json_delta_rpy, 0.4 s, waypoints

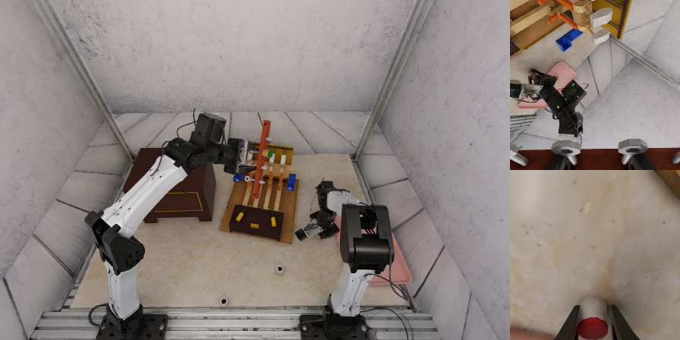R 310 -318 18, -1 -1 -100, 91 42 -1, 28. L 391 -68 353, 35 -78 -52, 69 -15 71, 48. Camera -129 -73 881, 67 1 -74, 0 -100 -1

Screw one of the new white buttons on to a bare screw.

{"right": {"rotation": {"roll": -0.3, "pitch": -0.1, "yaw": 0.3}, "grip": 0.18}, "left": {"position": {"x": -0.1, "y": 0.1, "z": -0.1}, "rotation": {"roll": -0.3, "pitch": 0.1, "yaw": 0.1}, "grip": 0.05}}
